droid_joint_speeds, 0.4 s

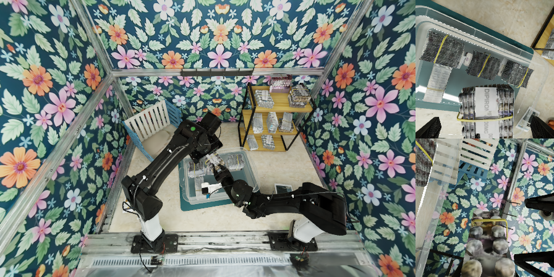R joints 64 92 35 57 36 -108, 277 32 207, 88 47 -1, -14 28 95, 30. L joints -40 101 114 -81 -4 -69, 310 69 262, 33 -17 -93, 45 -83 32, 91. Camera -120 73 885, 63 -1 -77, -1 -100 0

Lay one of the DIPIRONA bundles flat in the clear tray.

[0.00, 0.01, 0.00, 0.01, 0.00, 0.00, 0.88, 0.00, 0.00, -0.01, 0.00, 0.00, 0.00, 0.01]
